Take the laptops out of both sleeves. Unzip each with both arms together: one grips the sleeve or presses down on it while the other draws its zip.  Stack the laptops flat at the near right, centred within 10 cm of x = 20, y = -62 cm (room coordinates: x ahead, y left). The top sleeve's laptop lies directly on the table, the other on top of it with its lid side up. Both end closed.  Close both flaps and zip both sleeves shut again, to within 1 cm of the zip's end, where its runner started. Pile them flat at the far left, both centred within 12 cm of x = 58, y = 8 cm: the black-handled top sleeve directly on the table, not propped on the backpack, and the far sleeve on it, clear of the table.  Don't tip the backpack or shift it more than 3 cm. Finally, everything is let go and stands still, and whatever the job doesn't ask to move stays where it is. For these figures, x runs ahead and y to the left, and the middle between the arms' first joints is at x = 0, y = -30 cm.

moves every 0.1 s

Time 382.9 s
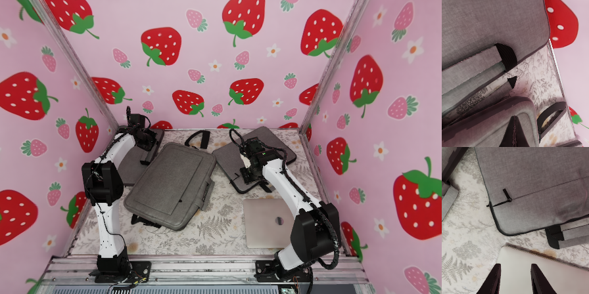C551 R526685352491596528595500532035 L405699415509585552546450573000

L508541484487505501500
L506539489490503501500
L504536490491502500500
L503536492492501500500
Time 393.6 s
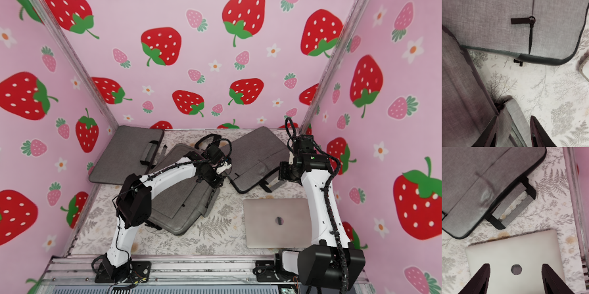C551 R564669345508592539598500480059 L493706356532594512565488425035

L513491532516505499500
L514493531516505499500
L514494529515504499500
L513493530515503498500
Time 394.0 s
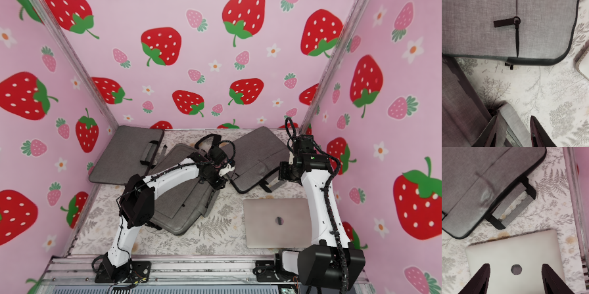C551 R564669345508592539598500480059 L496707355532594511558490419035

L513492532515502498500
L512492532515502498500
L513492532515502498500
L511491532514500498500
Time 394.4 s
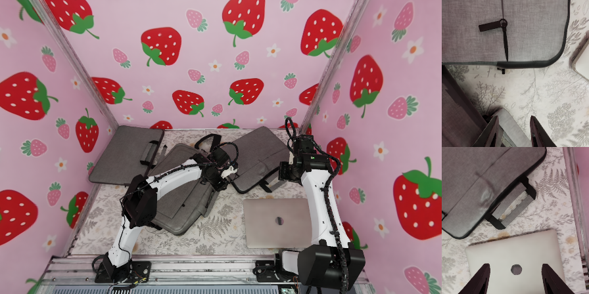C551 R564669345508592539598500480059 L498708354532594510554491416035

L508490534514499497500
L506489535514497497500
L505489535514497497500
L505489535514497497500
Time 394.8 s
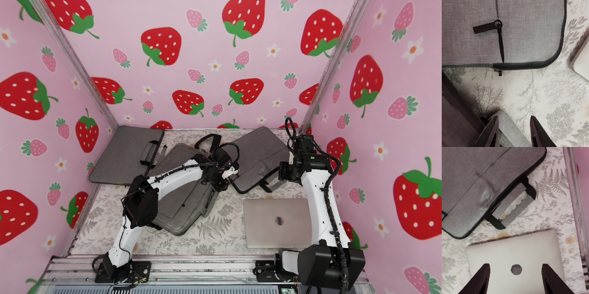C551 R564669345508592539598500480059 L499708354531594510553491415035

L505489535514497497500
L506489533513497497500
L505492527511497497500
L503494521508497497500
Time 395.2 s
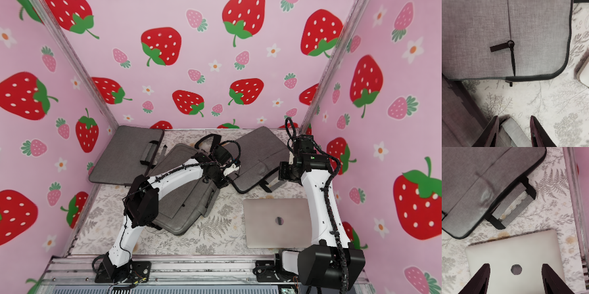C551 R564669345508592539598500480059 L501706359533593518553498415035

L501497514505498498500
L500498508503499498500
L500500503
hold
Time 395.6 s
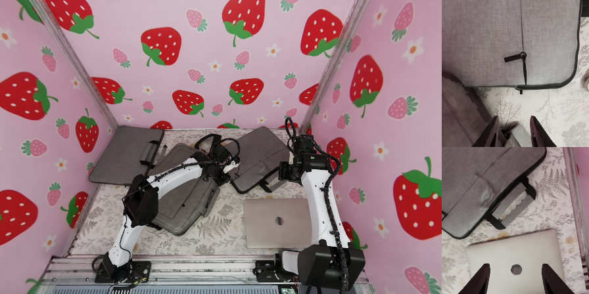C551 R564669345508592539598500480059 L501705363534591523554500416035

L499502497
L498503496
L498502496
L499500497
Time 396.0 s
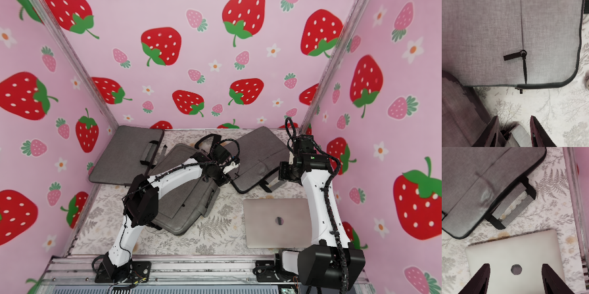C551 R564669345508592539598500480059 L501706362534591522554500416035

L500498498
L500498498
L501498498
L501497498
L501497499
L501497499
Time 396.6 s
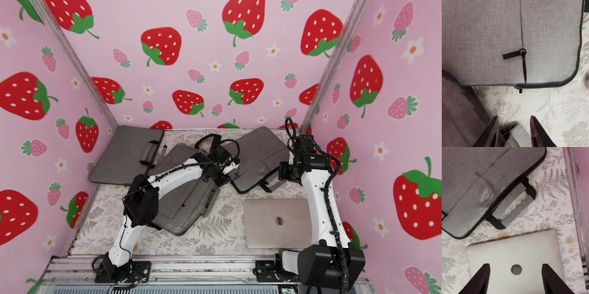C551 R564669345508592539598500480059 L500707362534592522554500416035

L505506499
L507514498499501500500
L509519498
L510524498
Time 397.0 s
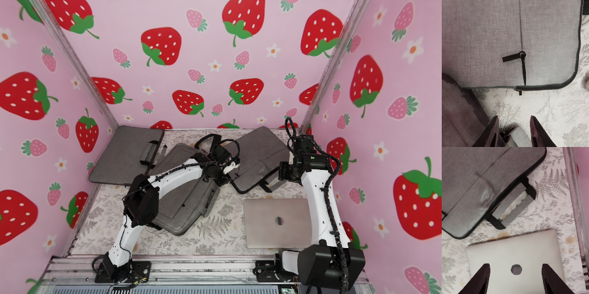C551 R564669345508592539598500480059 L501707363535591522554500416035

L508524498
L507525498
L507522498
L507521499
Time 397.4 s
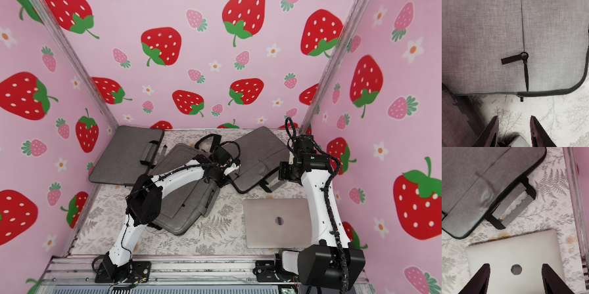C551 R564669345508592539598500480059 L502711363535591522554500416035

L507522498
L507523498
L507523498
L506520497
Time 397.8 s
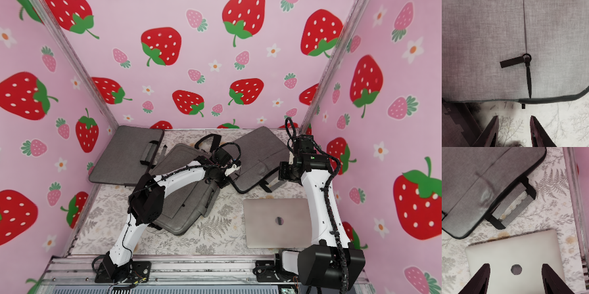C551 R564669345508592539598500480059 L503714364534591522554500416035

L506516496
L505513496
L505512496
L505513496
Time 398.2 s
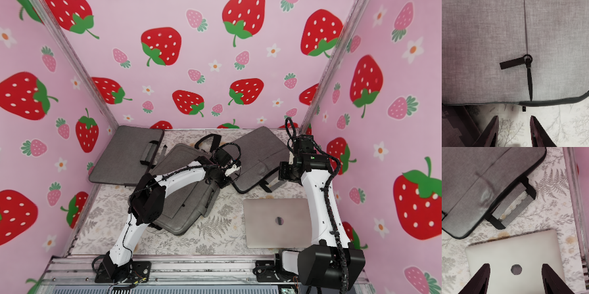C551 R564669345508592539598500480059 L503715364535591522554500416035

L504513495
L504512496
L502508497
L501503500
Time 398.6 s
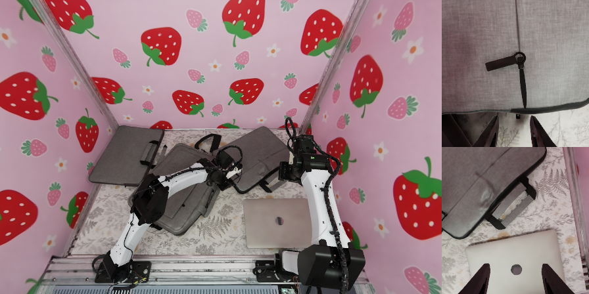C551 R564669345508592539598500480059 L504718363534592521553499415035

hold
L500498501
hold
hold
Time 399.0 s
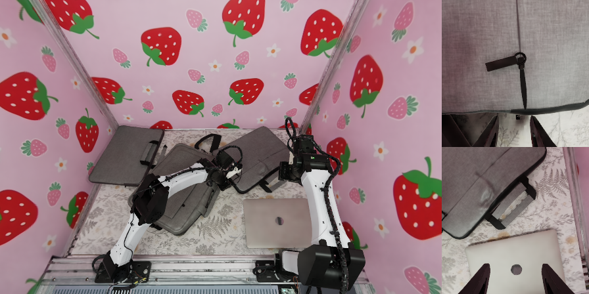C551 R564669345508592539598500480059 L504718363534592521554499416035

hold
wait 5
L501501500501500500464
L503504499501500500464
L503504499501500500485
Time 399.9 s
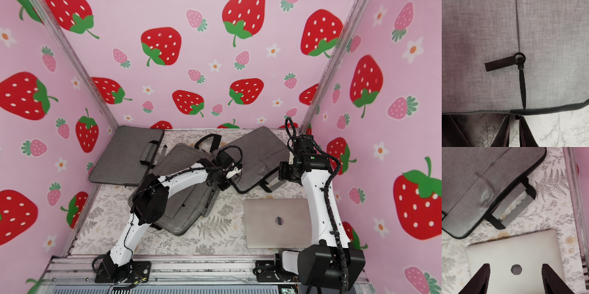C551 R564669345508592539598500480059 L504718363534592521554499416012

L502504499501500500489
L502503499501500500489
L502503499501500500489
L502504499
L502503500
L502503500
L502503500
L502503500
L502503499
L502503499
L502503499
L502503499
L502503499
L502504500500501500514
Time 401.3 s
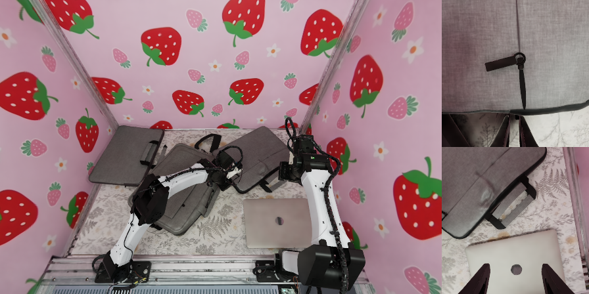C551 R564669345508592539598500480059 L504718363534592521554500416012

L502504500500501500509
L502504500500501500507
L498503499
L496501500
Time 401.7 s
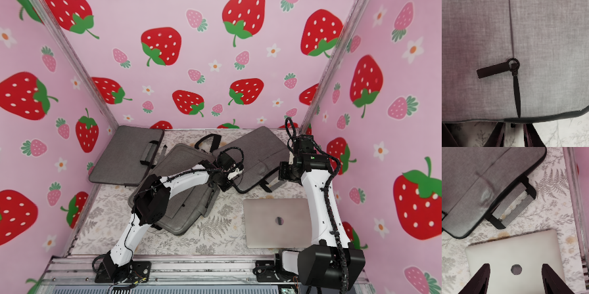C551 R564669345508592539598500480059 L506719363535591522554500416021

L496500500
L496500500
L497500499
L498500499
L498500498
L498500498
L498500498
L499500498
L499500498
L500499500
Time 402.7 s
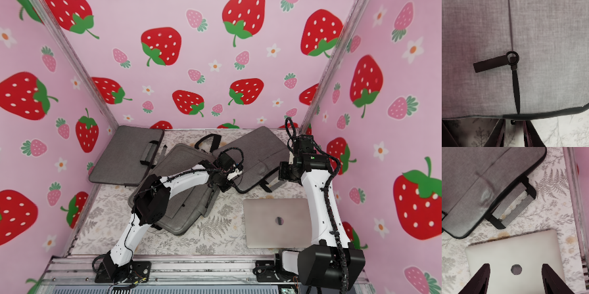C551 R564669345508592539598500480059 L505720362533592521554500416021

L502498501
L502497502
L502497502
L502497502501500499479
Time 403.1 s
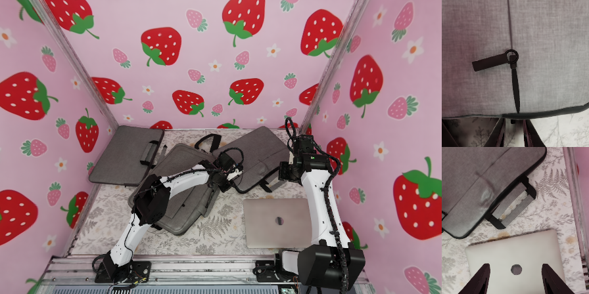C551 R564669345508592539598500480059 L505720362533592521553500415016

L502497502500500499479
L502497501500500499489
L502498501500500499489
L502498501501500499489
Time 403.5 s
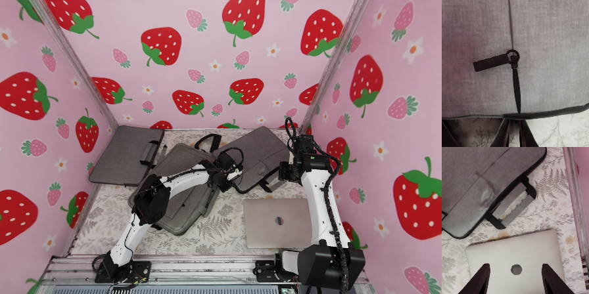C551 R564669345508592539598500480059 L505720362533592520553500415012

L502497501
L502498501
L502498501
L502498501
L502498501
L502498501
L502498502
L502498502
L502498502
L502498501
L501498502
L501498502
L501498502
L502498501
L503492502
L504486503
L504479504
L504474504
L504472504
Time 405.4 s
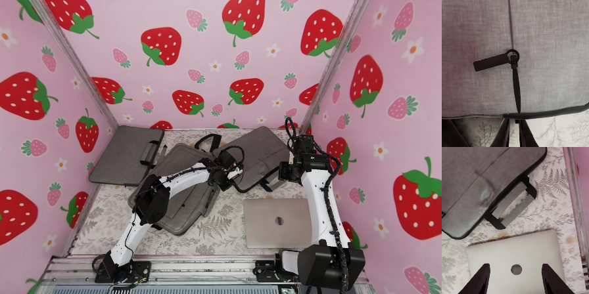C551 R564669345508592539598500480059 L505717362532593519553499415012

L505471504
L505475505502499497490
L505479506503499497490
L506482506503500496490
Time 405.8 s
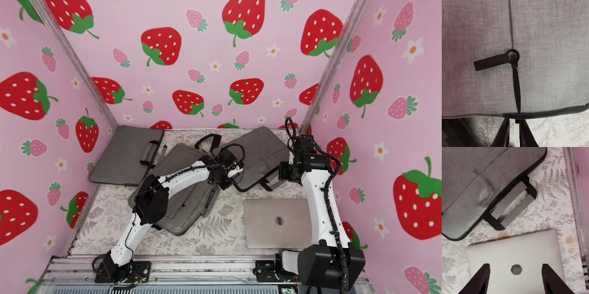C551 R564669345508592539598500480059 L505715361531593518553499415012

L506483506503500496490
L506483506503500496490
L506483505503500496490
L507484505503500496490
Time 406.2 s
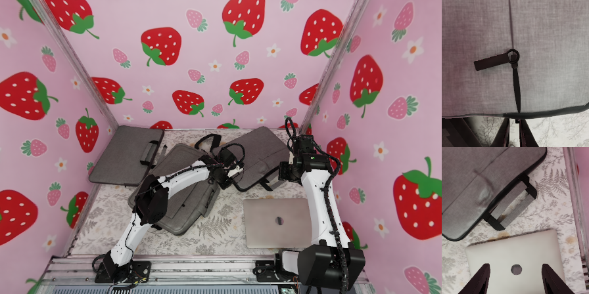C551 R564669345508592539598500480059 L505714362531593518553499415012

L506486505503500496490
L506487505503500497490
L505489505503500497490
L505490505503500497490
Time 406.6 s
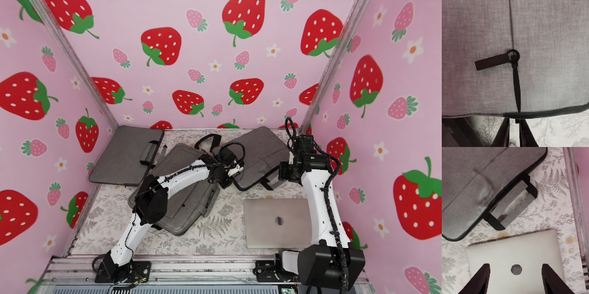C551 R564669345508592539598500480059 L505712362531593518554499416012

L504493504503500497490
L504493504503500498490
L504493504502500498490
L503494504502500498490
L503494503
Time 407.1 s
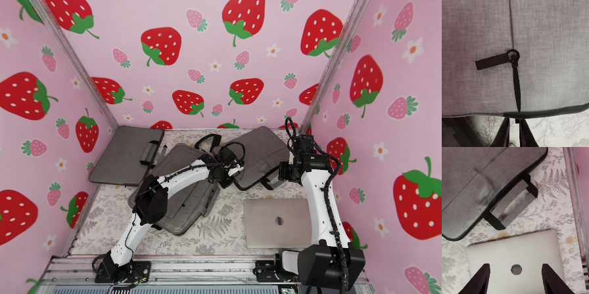C551 R564669345508592539598500480059 L506712362532593519554499416012

L503495502
L501496501
L500497501
L499497500
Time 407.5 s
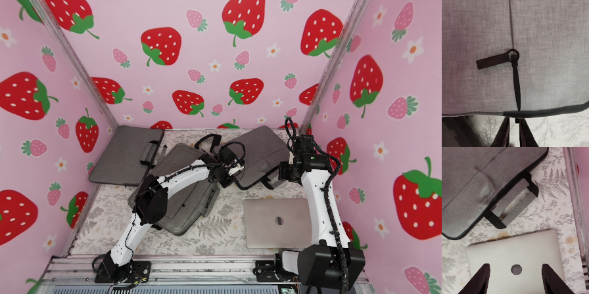C551 R564669345508592539598500480059 L506712363533592520554499416012

L499497499
L499497499
L499497499
L499498499
L499498499
L499498499
L499499499
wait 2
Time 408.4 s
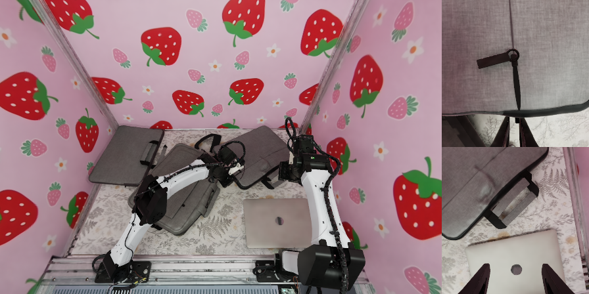C551 R564669345508592539598500480059 L506711363534592521554499416012

L498502499
L498502499
L499487500
L500472500
L488468498499502502490
L475474494498504503490
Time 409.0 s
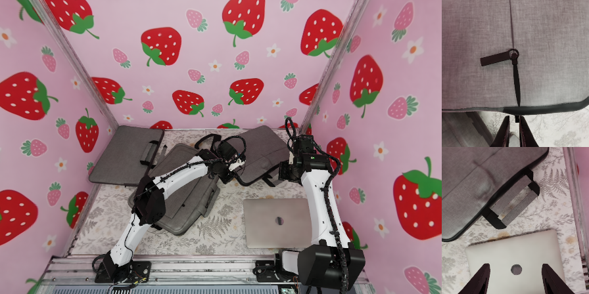C551 R564669345508592539598500480059 L507701364536591522553500415012

L459488489496505505490
L448497486495506507490
L458507488495504507490
L458513490494505509490
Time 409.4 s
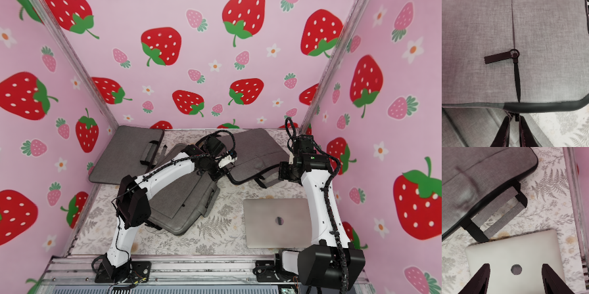C551 R564669345508592539598500480059 L496693362538590522550500413012

L456517490493506510490
L462520490493505510490
L455517487492505511490
L450516486492506512490
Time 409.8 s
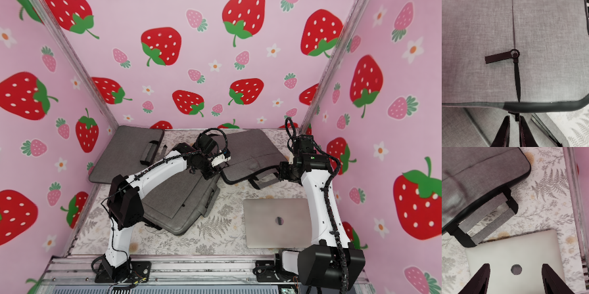C551 R564669345508592539598500480059 L489691363538590520546501411012

L457518486492505512490
L451516486491506513490
L448515485491506514490
L441515485491507515490
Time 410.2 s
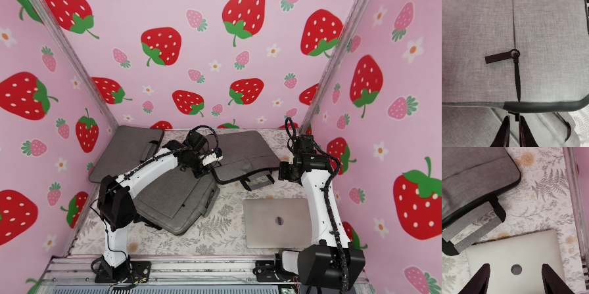C551 R564669345508592539598500480059 L479689362536591518542501409012

L436514483490508515490
L438515483490508514490
L443518483490508514490
L451519483490507513490
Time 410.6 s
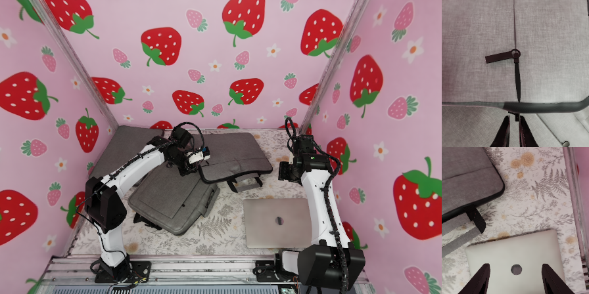C551 R564669345508592539598500480059 L465686362533593516538502407012

L464521483491506512490
L468522483491506511490
L469522483491505511490
L469522483491506511490
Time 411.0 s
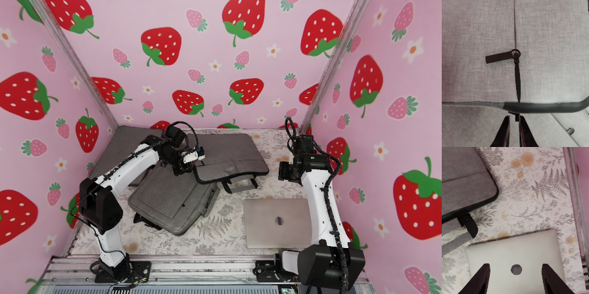C551 R564669345508592539598500480059 L461685362533593515536502407012

L470522484491505511490
L471522484490505511490
L472522484490505511490
L472522484490505511490
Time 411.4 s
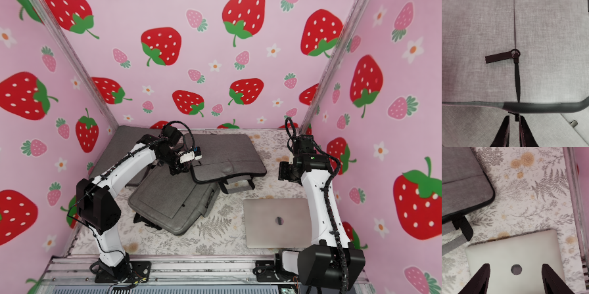C551 R564669345508592539598500480059 L457685362533593514534502406012

L471521483490504511490
L474522483490504511490
L477522482490504511490
L480523483490503511490
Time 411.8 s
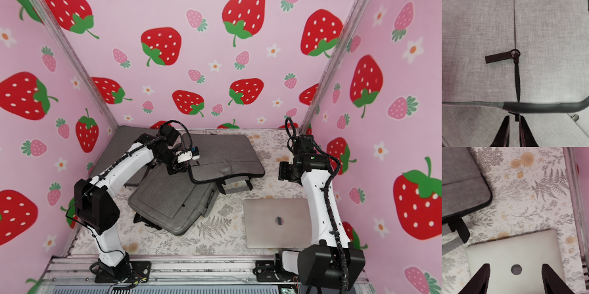C551 R564669345508592539598500480059 L455684362532594514533503406012

L480523483490503510490
L481523483490503510490
L481523483490503510490
L482523483491503510490
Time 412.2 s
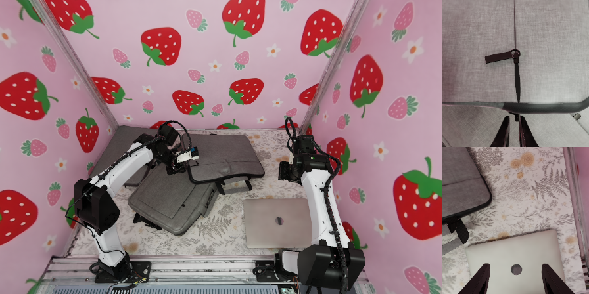C551 R564669345508592539598500480059 L454685362532594514533503406012

L484521483491502510490
L487518484491502509490
L491512486492502506490
L494511488493501505490
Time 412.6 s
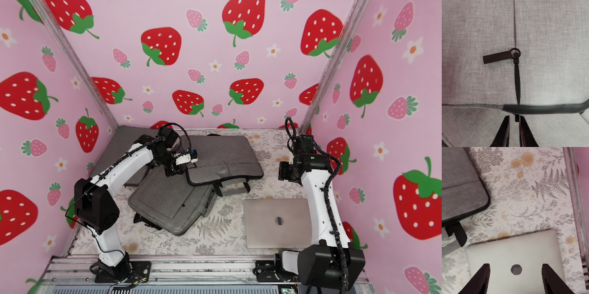C551 R564669345508592539598500480059 L451687361527596512531503405012

L496510489493501504490
L499508492494500502490
L501507495495499500490
L503504497497499499490
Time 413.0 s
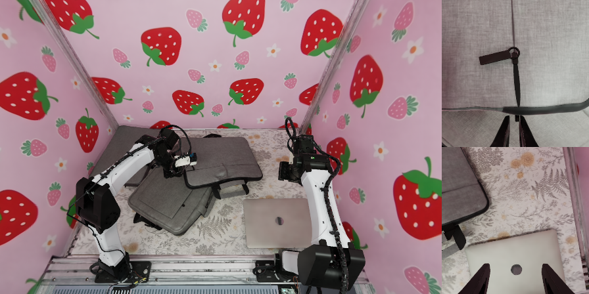C551 R564669345508592539598500480059 L449690359522597507529500404012

L505501499498499497490
L504499500499498497490
L504499500499498498490
L504499500
L504499500
L503499501499498498490
L503499500
L503499500
L503499500
L503499500
L503498501
L503499501
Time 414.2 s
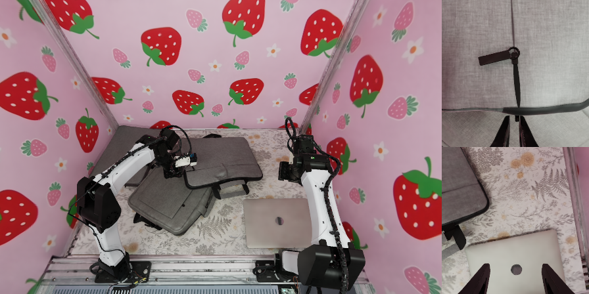C551 R564669345508592539598500480059 L449690359522597506530499405012

L503499501
L502499501
L501499502
L501499502
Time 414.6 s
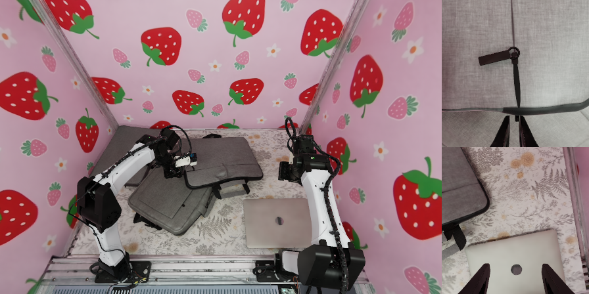C551 R564669345508592539598500480059 L449690358523597505530498405012

L501499502
R486503503499496500500 L494504502502501498490
R471507505498492499500 L486509502502502497490
R462510507497489499500 L480513500502504496490
R460513508496489499500 L475513501503505496490
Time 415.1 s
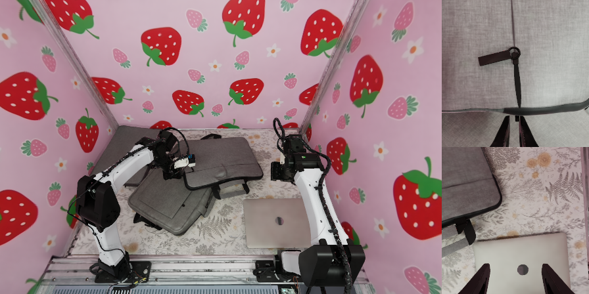C551 R555670346504592538600500490059 L447695359527596504529496404012

R462514508496491498500 L473511500505506496490
R463512508497491498500 L472509498505506497490
R462511509498491498500 L472509496505506498490
R463509510498491498500 L470512497505507499490
